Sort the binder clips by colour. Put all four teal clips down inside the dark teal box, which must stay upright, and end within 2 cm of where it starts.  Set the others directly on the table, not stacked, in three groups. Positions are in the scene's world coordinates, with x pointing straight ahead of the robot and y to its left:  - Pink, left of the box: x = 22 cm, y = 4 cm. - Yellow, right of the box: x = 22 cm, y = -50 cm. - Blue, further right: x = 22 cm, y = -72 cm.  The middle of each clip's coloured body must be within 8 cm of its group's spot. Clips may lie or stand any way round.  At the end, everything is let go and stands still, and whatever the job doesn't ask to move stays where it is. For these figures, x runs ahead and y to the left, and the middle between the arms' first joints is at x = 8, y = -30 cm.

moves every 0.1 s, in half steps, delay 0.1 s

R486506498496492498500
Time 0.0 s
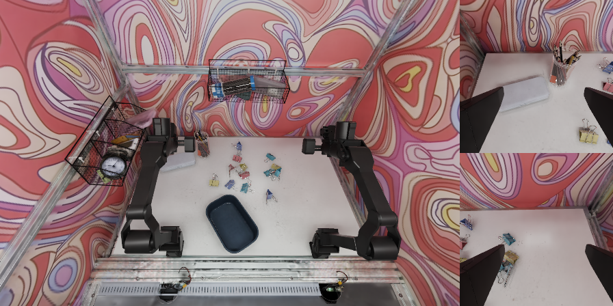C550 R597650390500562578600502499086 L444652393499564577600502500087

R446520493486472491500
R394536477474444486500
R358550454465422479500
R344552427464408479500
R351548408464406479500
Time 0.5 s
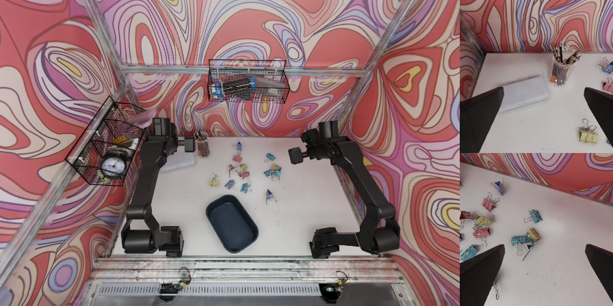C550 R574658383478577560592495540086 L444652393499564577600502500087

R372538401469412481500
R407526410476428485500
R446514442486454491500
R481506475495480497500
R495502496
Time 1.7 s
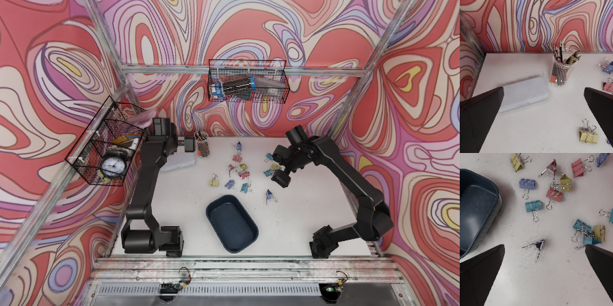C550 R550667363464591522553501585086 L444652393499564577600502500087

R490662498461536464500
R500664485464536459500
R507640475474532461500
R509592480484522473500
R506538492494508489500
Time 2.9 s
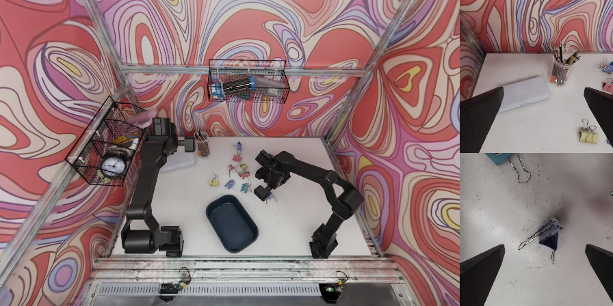C550 R550705360500600500576500565086 L444652393499564577600502500087

R507524503501512498460
R504520502500508500474
R501518503
R499522502500500500510
R499530502
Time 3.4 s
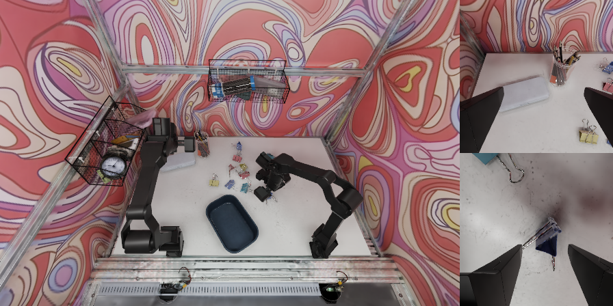C550 R551709361500600500579500561047 L444652393499564577600502500087

R498530499
R500526500
R499512502500500500460
R499504502500500500460
R500500500500500500468
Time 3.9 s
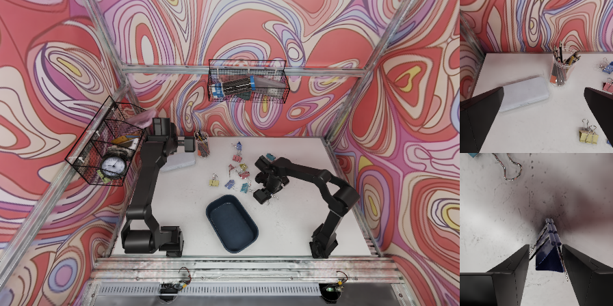C550 R551715361500600500579500561032 L444652393499564577600502500087

R500500500500500500470
R499498502502500501470
R499498502502502501470
R501450498
R501400498
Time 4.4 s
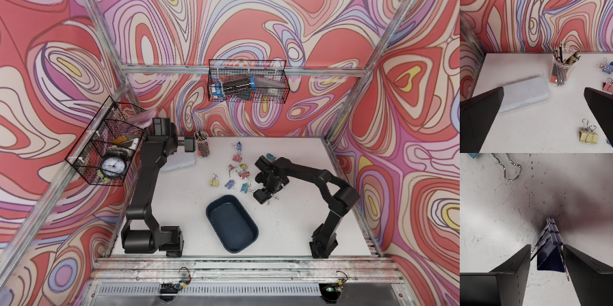C550 R550714361500600501579500561030 L444652393499564577600502500087

R498424499
R501476498
hold
hold
hold
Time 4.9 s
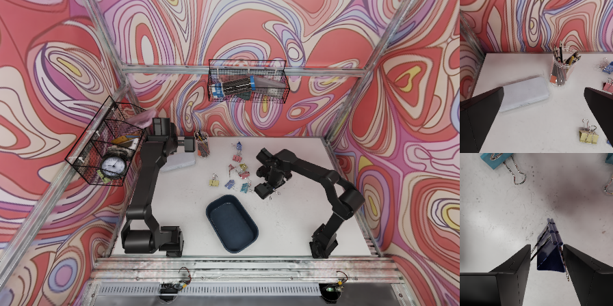C550 R550703361500600500580500561030 L444652393499564577600502500087

R508500502500502500490
R531498504500510500490
R563496503498520499490
R590496500498530499490
R612498492500540500490
R622500480500546500490
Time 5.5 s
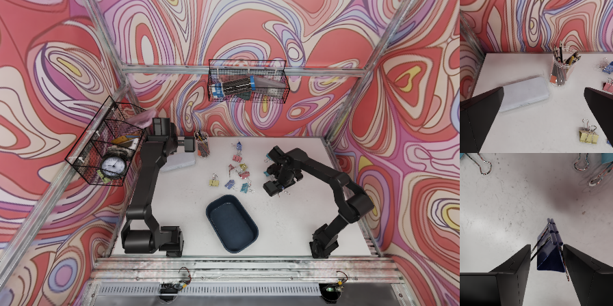C550 R564702361501600500589500546030 L444652393499564577600502500087

R629504465499550502490
R625508450499552502490
R615512437500554500490
R598518427498554499490
R583520422498552499490
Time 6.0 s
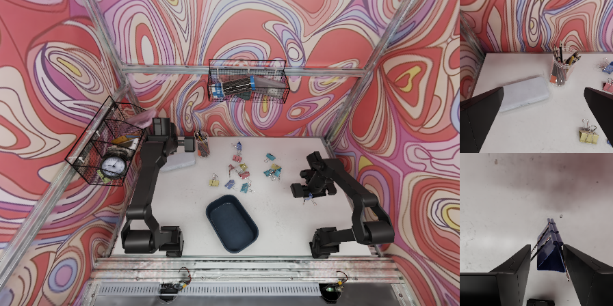C550 R595703350500600500600500503030 L444652393499564577600502500087

R567522423500550500490
R548522430500544500490
R532522442499536502490
R520518457500526500490
R510512474500516500490
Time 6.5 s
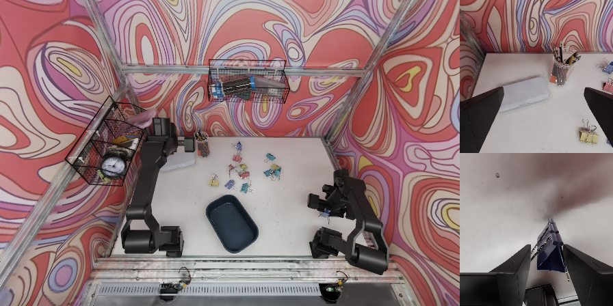C550 R609708333500600499594500466030 L444652393499564577600502500087

R502504490
hold
hold
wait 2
R500512500
R500524500
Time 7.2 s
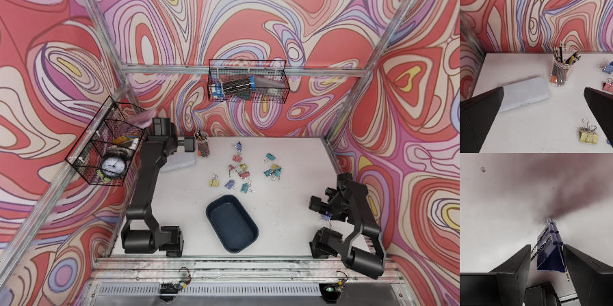C550 R609709331500600499592500462030 L444652393499564577600502500087

R501526498
R501518498
R500512500
R500508500500498500514
R499504497500498500514
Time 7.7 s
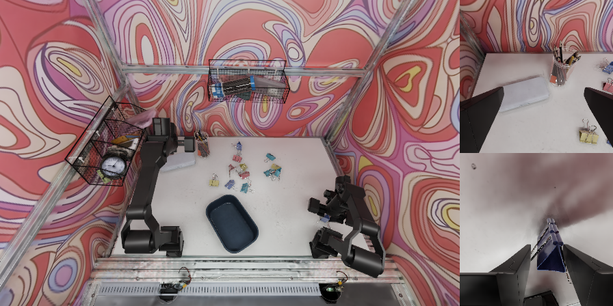C550 R610714331500600500592500461030 L444652393499564577600502500087

R501502498500500500513
R498500499
hold
hold
hold
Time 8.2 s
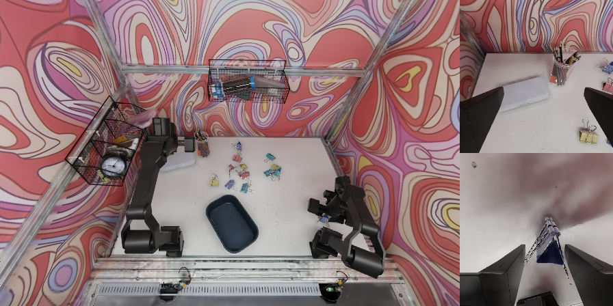C550 R609714331500600500593500462042 L444652393499564577600502500087

hold
R500450500
R500400500
R499380497500500500528
R499386497500500500528
R500432500500500500516
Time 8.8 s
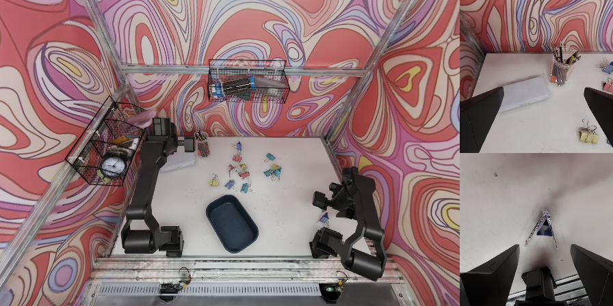C550 R610696331500600500592500462064 L444652393499564577600502500087

R500478500
hold
hold
hold
L517526506490502498500
L567590513467508491500
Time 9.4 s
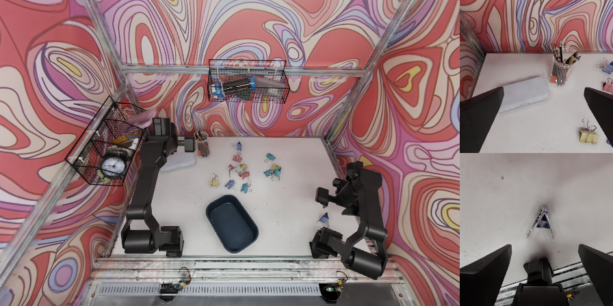C550 R610690331500600500592500462071 L444652393499565576600502500087

L624664505440514487500
L657714472421516494500
L655716433417514508500
L621678415431512516500
L571612434457508515500
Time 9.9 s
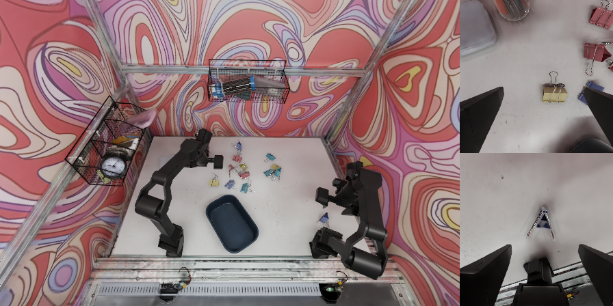C550 R610690331500600500592500462071 L476694386506595530599497490087

L526544468483502508500
L503508495
hold
hold
hold
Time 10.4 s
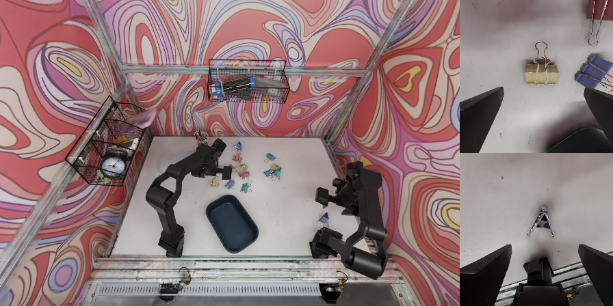C550 R610690331500600500592500462071 L481704380502598517599500489087

hold
L499512502500500500484
L498524504500500500484
L497522501
L498520504500500500507
L502524505
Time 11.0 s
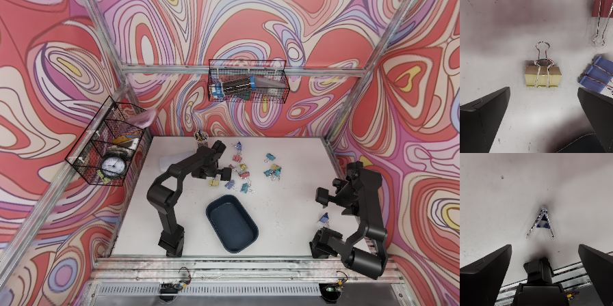C550 R610690331500600500592500462071 L481708380501598517599501489071

L500532504
L500532504
L500532504
L500530504
L500528504
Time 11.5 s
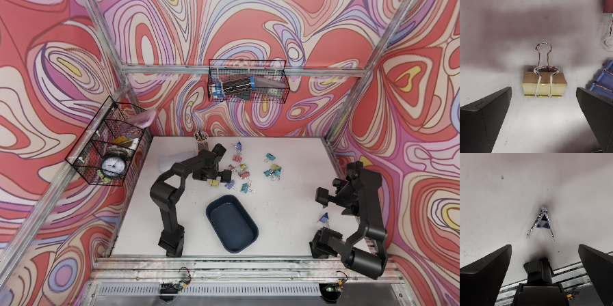C550 R610690331500600500592500462071 L481715381501598517599501489069

L500530504
L501520503
L500510500498500499460
L499502497498500499460
L500500500500500500460
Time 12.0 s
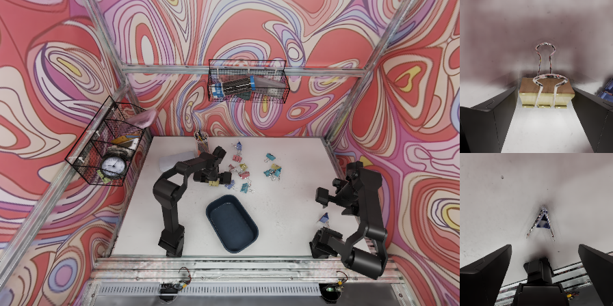C550 R610690331500600500592500462071 L481720382501598517599501489051

L500500500500500500460
L501500498500500500460
L501500498500500500460
L498452499
L500400500
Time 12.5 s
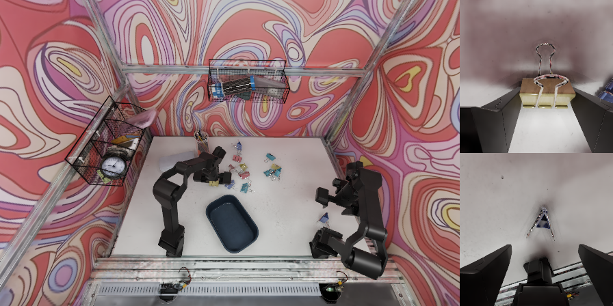C550 R610690331500600500592500462071 L481718382501598517599501489046

L526380501501510498490
L549390499500520500490
L574406497500528500490
L584418491500532500490
L552454493500520500490
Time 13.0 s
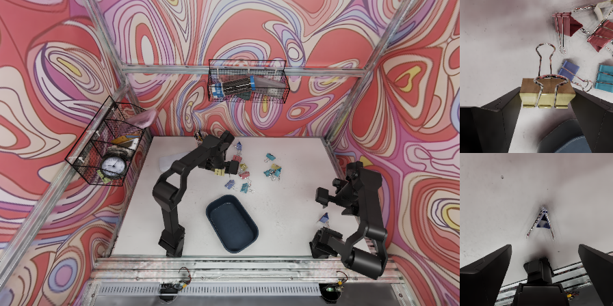C550 R610690331500600500592500462071 L492693382504599517597501475046

L517486497500506500490
L496502503
hold
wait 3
L514504498500506500490
L555516490500520500490
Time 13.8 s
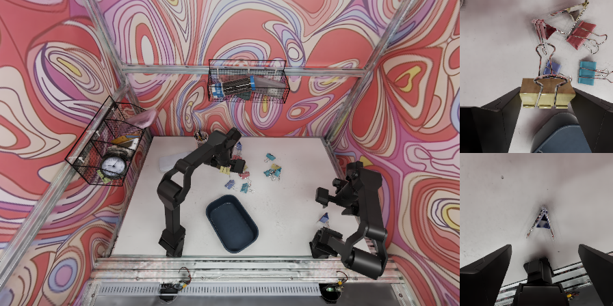C550 R610690331500600500592500462071 L497689382505599516595500468046

L608532476500538500490
L652548454500556500490
L675558427501566498490
L683570400500570500490
L673572380500570500490
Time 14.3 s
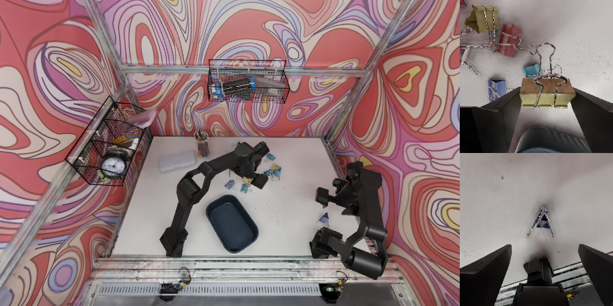C550 R610690331500600500592500462071 L529700370511599513574501433046

L645570373500562500490
L607556389501550498490
L563534430501530498490
L525514470500512500490
L504502495
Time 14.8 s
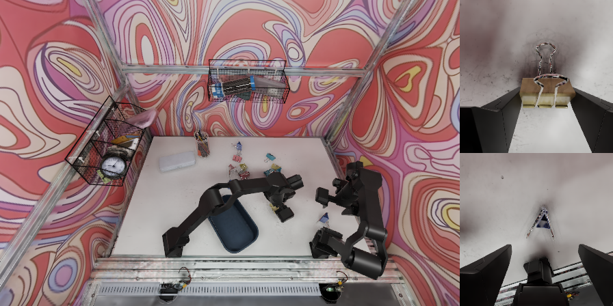C550 R610690331500600500592500462071 L556714345516599507540500408046

hold
hold
hold
L500512500
L501524498
L500532500
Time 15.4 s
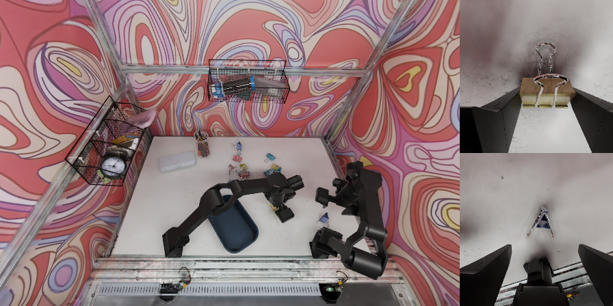C550 R610690331500600500592500462071 L556715345515599507540500408046

L502524501
L500512500500500500524
L500502500500500500524
L500500500500500500523
hold
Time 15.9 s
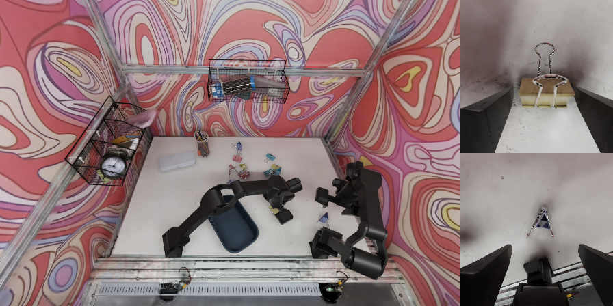C550 R610690331500600500592500462071 L556719345515599507540500408068

hold
hold
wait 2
L499450497
L497402501
L498422499
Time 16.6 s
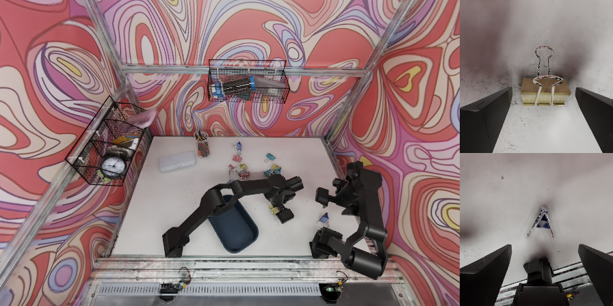C550 R610690331500600500592500462071 L556714345516599507540500408068

L498474499
L500504500
hold
hold
hold
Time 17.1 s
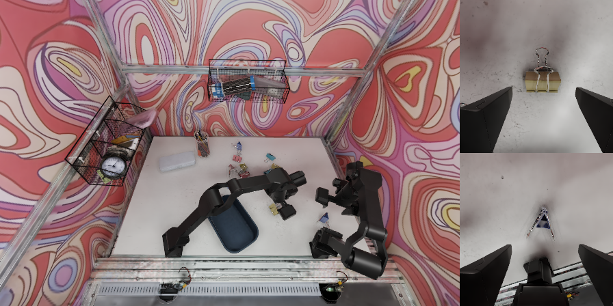C550 R610690331500600500592500462071 L556707345515599507540500408068

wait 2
L486500531504494502500
L443496604512482512500
L382486688524468524500
L321478728527460537500
L289474715523458541500
L300472665515464538500
